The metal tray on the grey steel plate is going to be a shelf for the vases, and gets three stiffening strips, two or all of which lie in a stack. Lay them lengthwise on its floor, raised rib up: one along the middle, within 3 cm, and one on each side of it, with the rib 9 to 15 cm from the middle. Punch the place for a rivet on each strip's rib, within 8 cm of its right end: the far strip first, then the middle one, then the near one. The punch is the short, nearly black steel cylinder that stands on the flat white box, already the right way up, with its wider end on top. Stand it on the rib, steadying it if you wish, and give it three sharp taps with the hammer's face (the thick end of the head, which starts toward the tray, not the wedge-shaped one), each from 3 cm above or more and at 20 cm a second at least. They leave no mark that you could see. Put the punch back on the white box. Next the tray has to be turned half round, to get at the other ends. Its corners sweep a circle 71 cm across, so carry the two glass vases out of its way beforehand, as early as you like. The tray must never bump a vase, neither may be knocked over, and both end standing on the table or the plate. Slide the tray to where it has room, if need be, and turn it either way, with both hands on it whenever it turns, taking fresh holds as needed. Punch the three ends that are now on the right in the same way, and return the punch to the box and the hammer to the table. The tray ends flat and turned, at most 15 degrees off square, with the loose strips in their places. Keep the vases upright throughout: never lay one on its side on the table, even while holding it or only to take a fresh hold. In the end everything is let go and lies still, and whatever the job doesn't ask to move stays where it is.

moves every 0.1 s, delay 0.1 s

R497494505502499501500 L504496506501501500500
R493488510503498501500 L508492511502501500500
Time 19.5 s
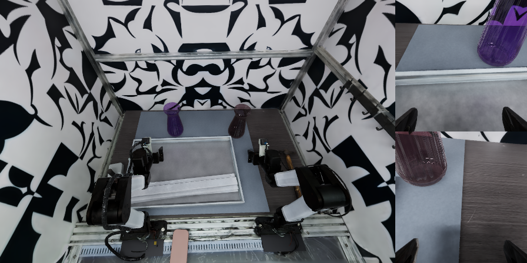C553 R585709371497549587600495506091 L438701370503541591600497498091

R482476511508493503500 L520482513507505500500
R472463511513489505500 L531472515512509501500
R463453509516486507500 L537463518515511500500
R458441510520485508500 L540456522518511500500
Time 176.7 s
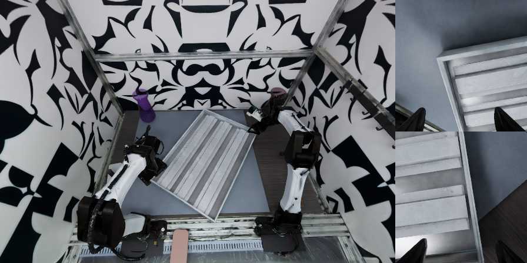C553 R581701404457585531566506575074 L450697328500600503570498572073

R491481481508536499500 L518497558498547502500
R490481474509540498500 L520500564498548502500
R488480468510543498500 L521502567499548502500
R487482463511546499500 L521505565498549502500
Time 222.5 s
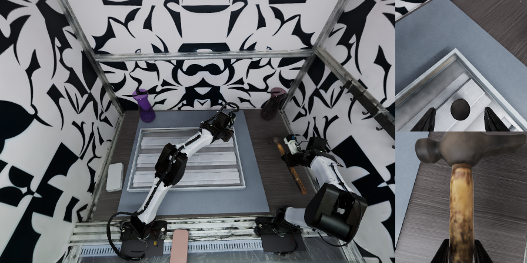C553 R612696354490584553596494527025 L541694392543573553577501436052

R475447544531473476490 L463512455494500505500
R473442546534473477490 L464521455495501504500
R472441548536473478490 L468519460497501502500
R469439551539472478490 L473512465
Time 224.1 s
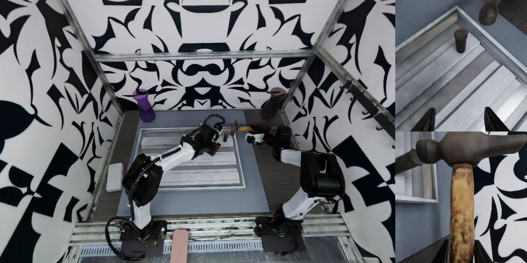C553 R571686394441526576508408538025 L522692369542575551576501436052

R478456524540483496490 L499508498
R484457516534488497490 L499507499
R491464509525493498490 L500504499
R495472507519497498490
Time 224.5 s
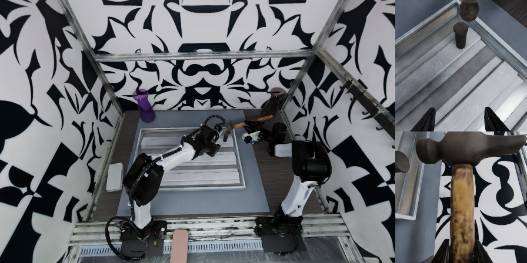C553 R565683400427510568501401516025 L521694369540577549576501436052

R499479507515501499490
R501484508512503499490
R502486509511504499490
R502487510510504499490
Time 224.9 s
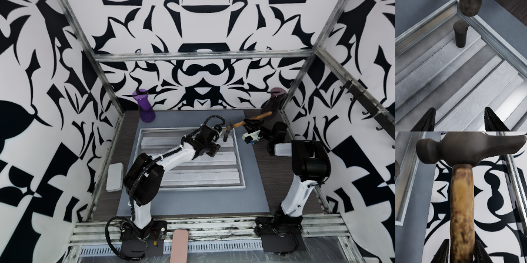C553 R563679399424506565500400509025 L521695368540577549576501436052

R503488509509504499490
R503488508508504500490
R503490505506504500490
R503493504504503500490
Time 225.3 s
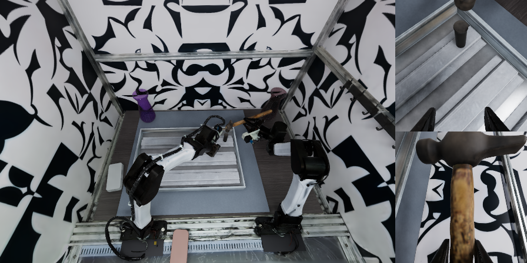C553 R563678401425502566500400503025 L521695368540577549576501436052

R502497502
hold
hold
hold
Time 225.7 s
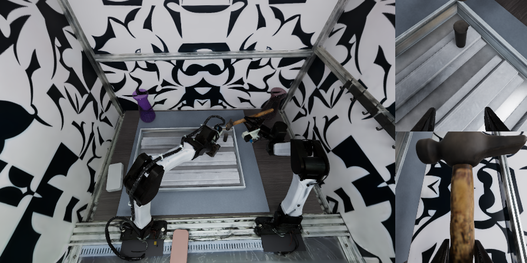C553 R564676401426500567500400500025 L521695368540577549576501436052

hold
R500536500
R500571500
R500532499
R499473496497500500490
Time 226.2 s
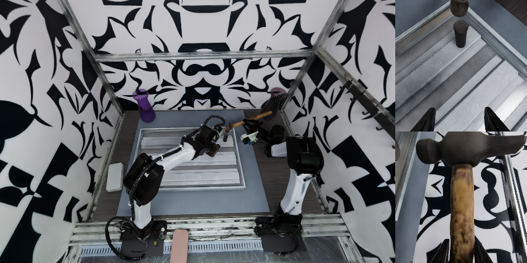C553 R564687403427500568500400501026 L521695368540577549576501436052

R499441494503499499490
R498448493504499499490
R498510495
R498573496496498499490
